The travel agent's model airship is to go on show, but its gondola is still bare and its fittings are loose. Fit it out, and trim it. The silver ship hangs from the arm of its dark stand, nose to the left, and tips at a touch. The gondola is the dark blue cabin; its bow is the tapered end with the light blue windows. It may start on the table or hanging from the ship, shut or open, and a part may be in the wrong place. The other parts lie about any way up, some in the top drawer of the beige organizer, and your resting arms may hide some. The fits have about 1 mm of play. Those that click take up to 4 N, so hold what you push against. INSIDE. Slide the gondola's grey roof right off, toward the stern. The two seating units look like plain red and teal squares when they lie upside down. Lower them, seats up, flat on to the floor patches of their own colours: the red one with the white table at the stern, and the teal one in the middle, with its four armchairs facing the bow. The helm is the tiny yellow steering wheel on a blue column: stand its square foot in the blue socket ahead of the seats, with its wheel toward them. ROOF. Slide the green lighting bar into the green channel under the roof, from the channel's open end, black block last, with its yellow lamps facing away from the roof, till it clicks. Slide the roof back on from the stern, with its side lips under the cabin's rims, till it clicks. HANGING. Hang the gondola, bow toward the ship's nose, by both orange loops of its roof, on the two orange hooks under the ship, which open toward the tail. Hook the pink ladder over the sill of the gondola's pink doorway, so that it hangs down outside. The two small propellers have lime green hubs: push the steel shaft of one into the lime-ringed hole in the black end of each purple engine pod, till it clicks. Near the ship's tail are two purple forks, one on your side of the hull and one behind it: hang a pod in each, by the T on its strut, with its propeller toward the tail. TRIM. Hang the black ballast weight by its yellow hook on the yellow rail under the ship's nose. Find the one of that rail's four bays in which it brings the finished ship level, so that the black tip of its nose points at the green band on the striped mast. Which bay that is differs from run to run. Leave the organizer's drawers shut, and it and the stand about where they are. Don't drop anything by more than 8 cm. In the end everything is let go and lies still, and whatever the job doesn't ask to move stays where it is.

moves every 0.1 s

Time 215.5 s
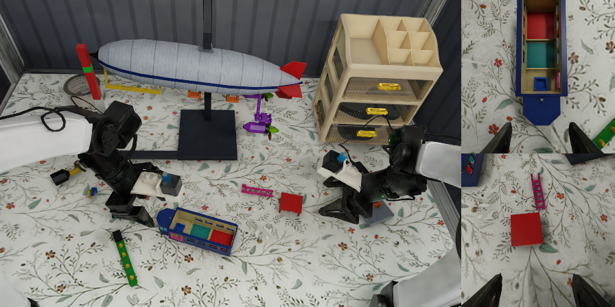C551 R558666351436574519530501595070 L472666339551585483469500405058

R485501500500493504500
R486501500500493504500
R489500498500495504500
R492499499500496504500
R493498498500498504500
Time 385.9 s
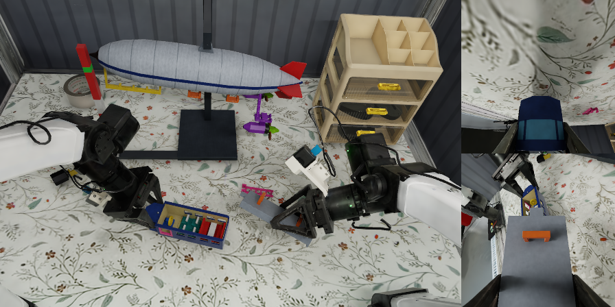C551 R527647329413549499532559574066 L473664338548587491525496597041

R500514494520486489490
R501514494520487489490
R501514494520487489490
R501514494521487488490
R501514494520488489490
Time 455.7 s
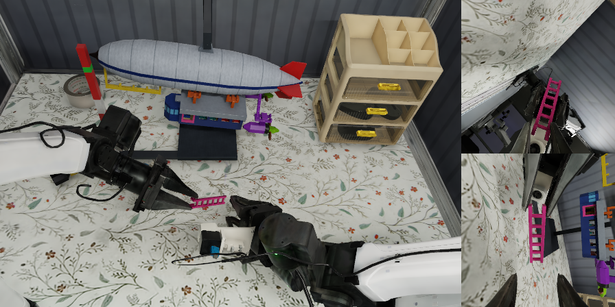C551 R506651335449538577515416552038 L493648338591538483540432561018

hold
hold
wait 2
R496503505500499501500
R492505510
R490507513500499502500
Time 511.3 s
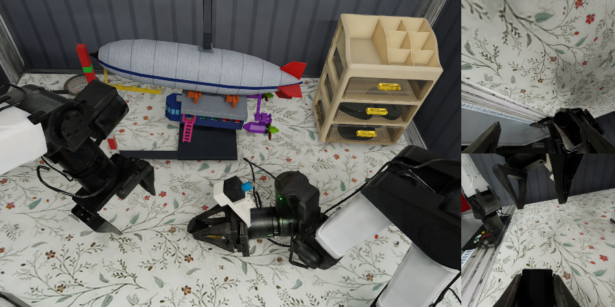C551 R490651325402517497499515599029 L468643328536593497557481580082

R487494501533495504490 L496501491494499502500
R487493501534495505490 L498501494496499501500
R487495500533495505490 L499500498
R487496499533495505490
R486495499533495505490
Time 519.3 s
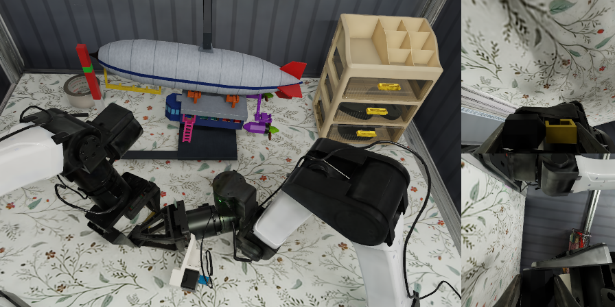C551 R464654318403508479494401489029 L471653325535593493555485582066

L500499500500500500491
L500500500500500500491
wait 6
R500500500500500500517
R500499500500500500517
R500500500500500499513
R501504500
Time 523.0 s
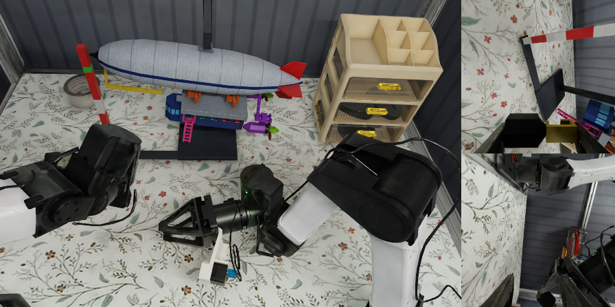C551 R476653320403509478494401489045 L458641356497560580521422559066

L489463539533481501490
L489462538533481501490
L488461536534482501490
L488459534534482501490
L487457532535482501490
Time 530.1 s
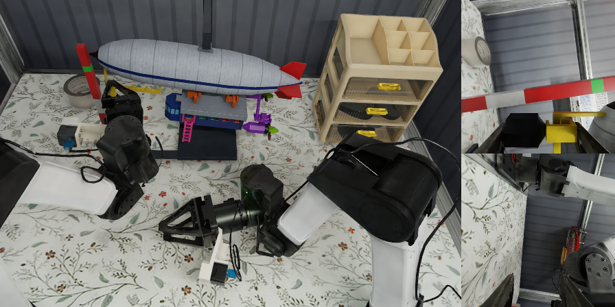C551 R476653320403509478494401489045 L449624384454492589517402500066

L503497501
L502497501
L502497501
L502497500
L502497501
L503496501
L503495501
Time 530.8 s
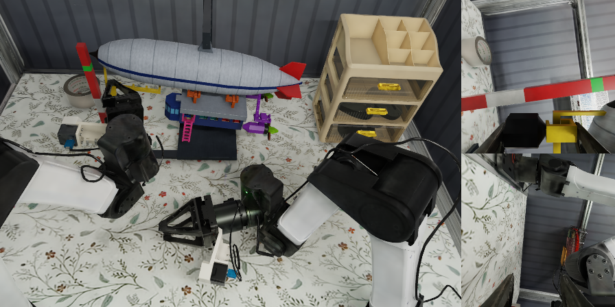C551 R476653320403509478494401489045 L449623385455493589517402501066

L503495501501502500490
L501496500
L500497499
L500497498
L500497498
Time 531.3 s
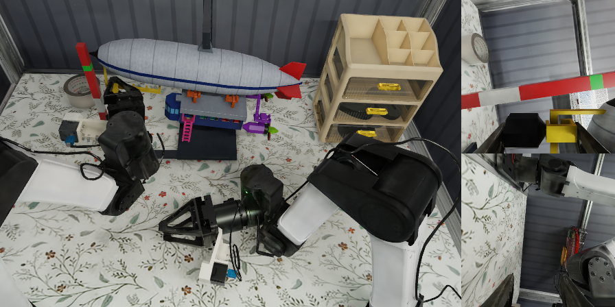C551 R476653320403509478494401489045 L450623386456492589518402500066

L500497497
L500497497
L500497497
L499498498
L498499498
L497499498
L498499498
L498499498
L498499498
L498499498
L498499498
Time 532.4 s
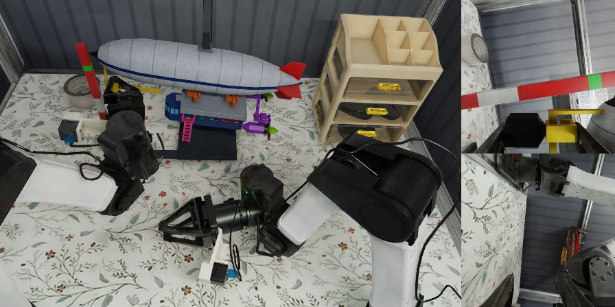C551 R476653320403509478494401489045 L450623386456492590518402500066

L498499498
L498499499
hold
L499502500
L499502500
L499502500
L499502500
L500502500
L500502500
L500502500
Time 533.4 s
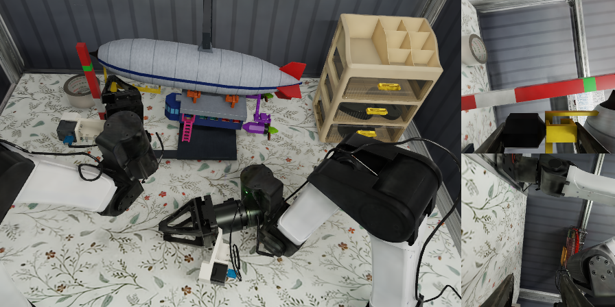C551 R476653320403509478494401489045 L449622385456491589517402499066

L500502501
L500502501
L500503499
L500504496
L500504495
L499504493
L499502493
L499501492
L499501494
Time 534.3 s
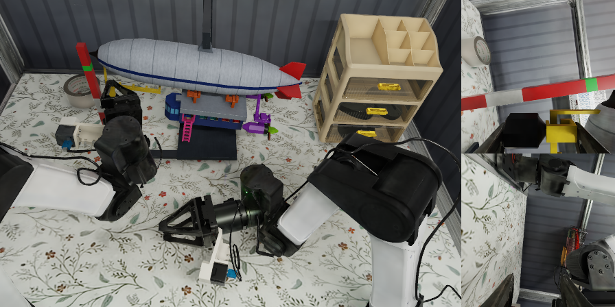C551 R476653320403509478494401489045 L449623383455492589518402500066

L500500496
hold
hold
hold
L501500500
L501500502
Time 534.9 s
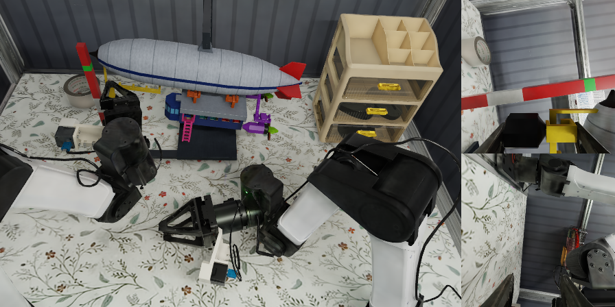C551 R476653320403509478494401489045 L449623383455492589517402500066

L501500503
L501500505
L501500506
L502500507
L503500509500502500490
L504500510
L504500509
L504501509
L503502508
L503502508
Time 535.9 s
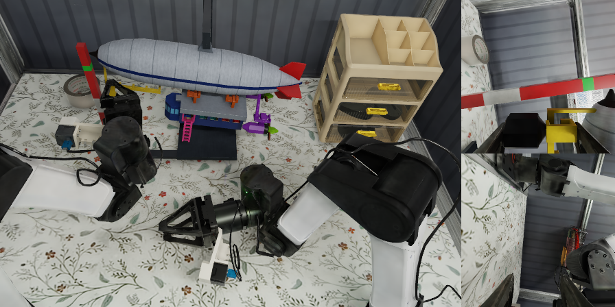C551 R476653320403509478494401489045 L449622383456491589517401499066

L503502508
L503503507
L503505505
L502505502
L501503501
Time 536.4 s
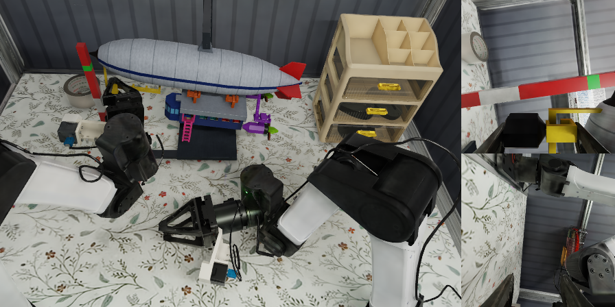C551 R476653320403509478494401489045 L450623385457492590517401499066

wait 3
L499500500
L498500501
L498501501
L497501502
L497501501
L498500500
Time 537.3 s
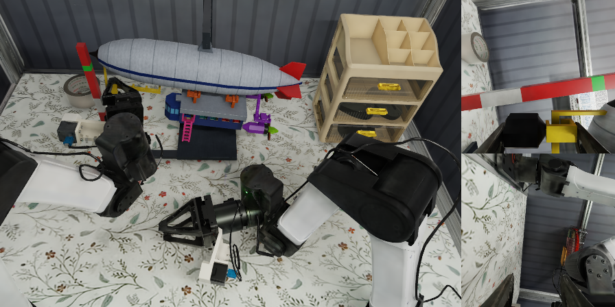C551 R476653320403509478494401489045 L449623386457492590518402500066

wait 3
L499500502
L499500503
L499502503
L499504502
L498506501
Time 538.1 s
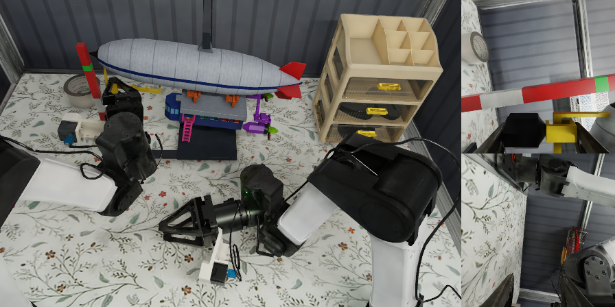C551 R476653320403509478494401489045 L449624386457492590517401499066

L498508500
L498507500
L497506499
L497505498
L497504498
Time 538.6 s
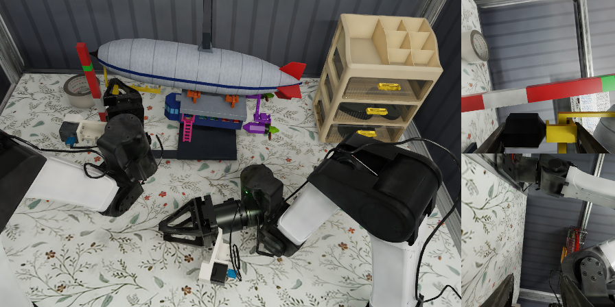C551 R476653320403509478494401489045 L449625387458491590517401499066

L497504498
L497504498
L497503498
L498503498
L498502498
L499502498
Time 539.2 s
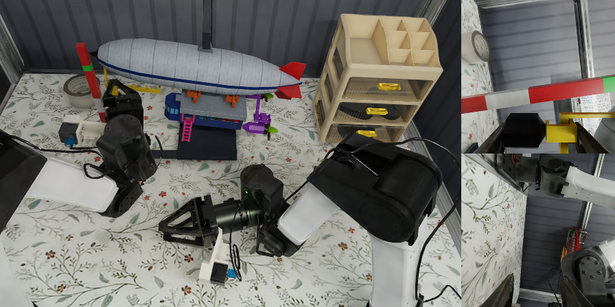C551 R476653320403509478494401489045 L449625387458492590517401499066

L499502499
L499502499
L499502499
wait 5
L501504499499499498490
L503507499499499497490
L504510499499498496490
L503512500499498495490
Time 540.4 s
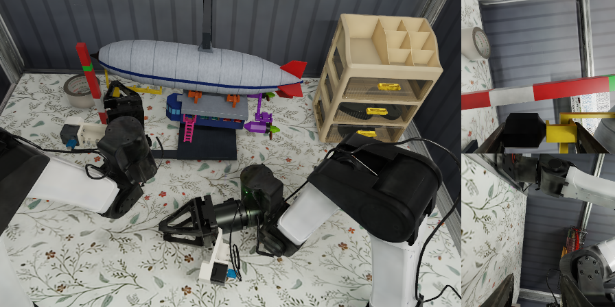C551 R476653320403509478494401489045 L450627387459492591514401498066

L503512500499497494490
L503511500499497494490
L501507499499496495490
L500508500499495496490
L501508500498495496490
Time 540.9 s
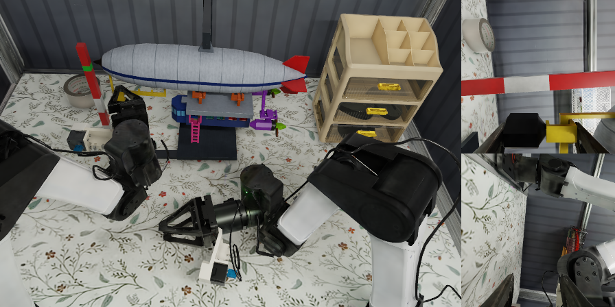C551 R476653320403509478494401489045 L452629387459494591508400497066

L501508500498496496490
L501509500498496496490
L502509500498496496490
L502510500498496497490
L501508500497496499490
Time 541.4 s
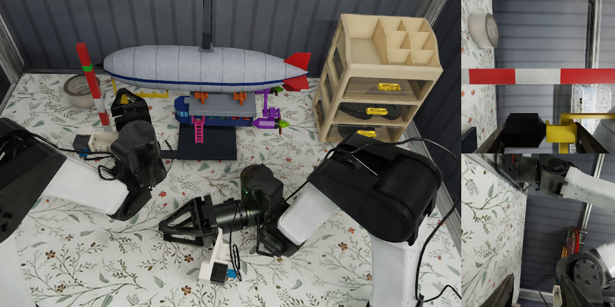C551 R476653320403509478494401489045 L453631387458496591503400496066

L499507499497497500490
L498505499497497501490
L498505500497497501490
L498505500497497501490
L498505499497497501490
L498505499497497501490
L498505499497497501490
L498505500497497501521
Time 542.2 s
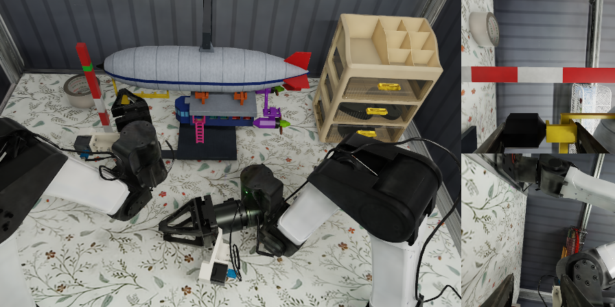C551 R476653320403509478494401489045 L453631387458496591501400496069

L497505500497497501521
L499505500497497501515
L502503501497500502500
L503502502
L503500503
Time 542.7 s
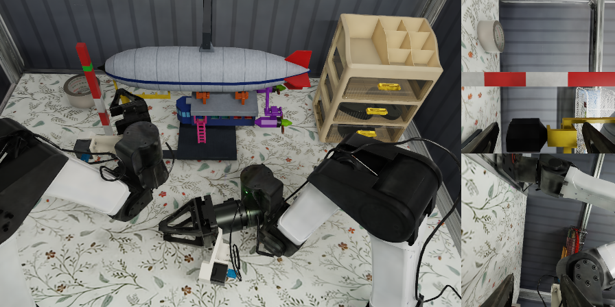C551 R476653320403509478494401489045 L452633386455498589503400499086

L503498503
L503497503
L503497502
L503498502
L502499501
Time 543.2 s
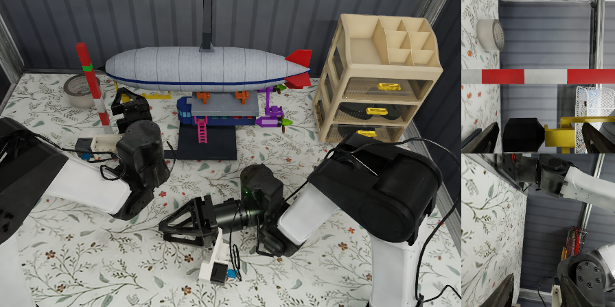C551 R476653320403509478494401489045 L453633386455498589503400499086

hold
hold
hold
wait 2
L502501500501500498500
L504503500501500496500
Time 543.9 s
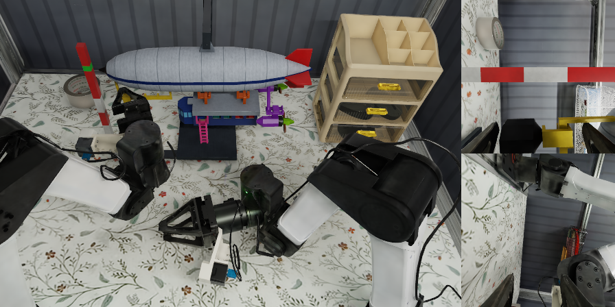C551 R476653320403509478494401489045 L453633387456498590503400499086

L505503501501500496500
L504503501501500496500
L502503501
L501504500
L501504500
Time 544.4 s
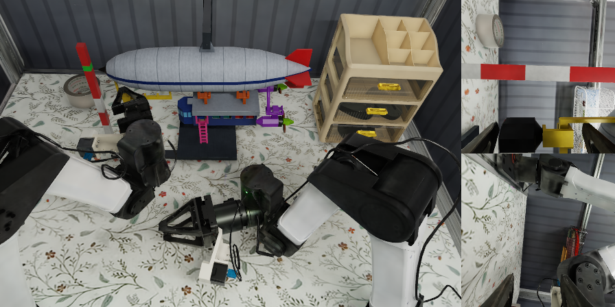C551 R476653320403509478494401489045 L454633387456498590500400498086

L501504500
L501502500
hold
hold
hold
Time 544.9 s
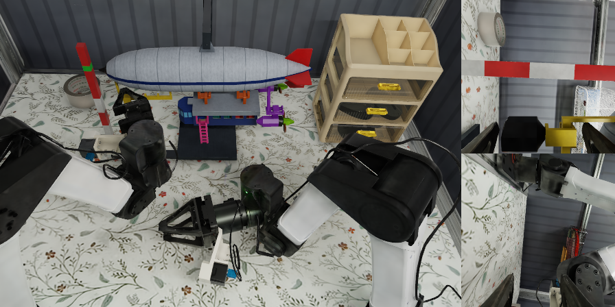C551 R476653320403509478494401489045 L454633387456499590499400498086

hold
L500500499500504501500
L501500499500509501500
L501500498500513501500
L502498497501516501500
L500492498502512500500
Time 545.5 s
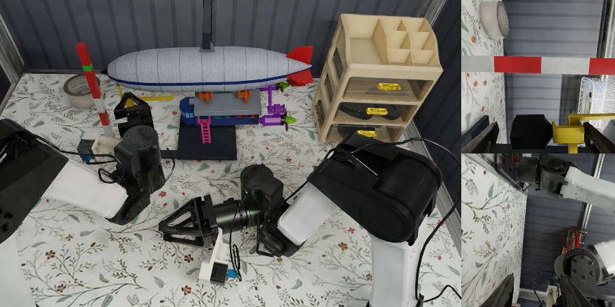C551 R476653320403509478494401489045 L456636387465501594500400501086

L500489499503508500500
L501488499503505500500
L499490498503503500500
L497490497503502500500
L496490497503501500500
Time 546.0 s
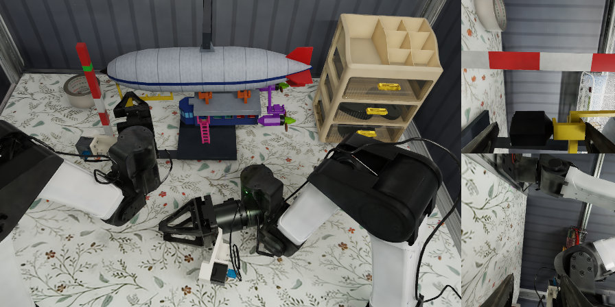C551 R476653320403509478494401489045 L456636387471500596500400500086

L496491498
L497493499
L498498499
hold
hold
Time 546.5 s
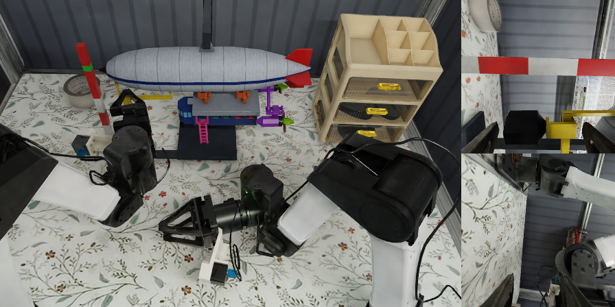C551 R476653320403509478494401489045 L456634387471498596500400498086

hold
hold
L499500501499493499500
L497500501499486498500
L498500502499487498500
L500503502499491499500
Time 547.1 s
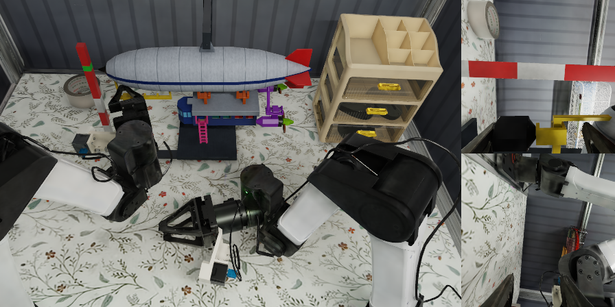C551 R476653320403509478494401489045 L454631387463497593499400496086

L500510501497495500500
L501511501497496500500
L503510501497498500500
L503509502497498500500
L503508502
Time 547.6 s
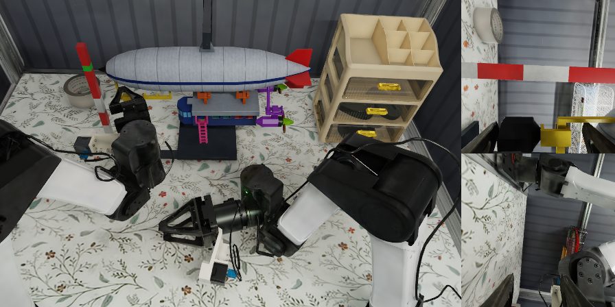C551 R476653320403509478494401489045 L454632387460499592499400498086

L502505501
L501503500
hold
hold
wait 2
L502500500500498501500
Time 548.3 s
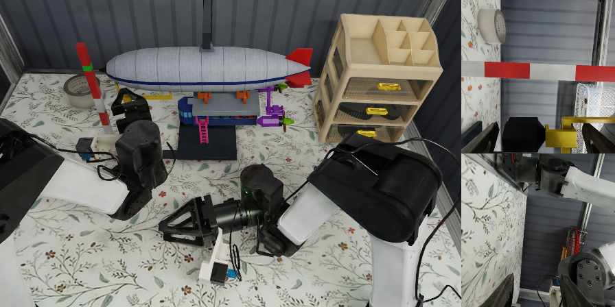C551 R476653320403509478494401489045 L454634387459500591499400499086

L504501499500496501500
L503500499500497501500
hold
L497499499
L497498499
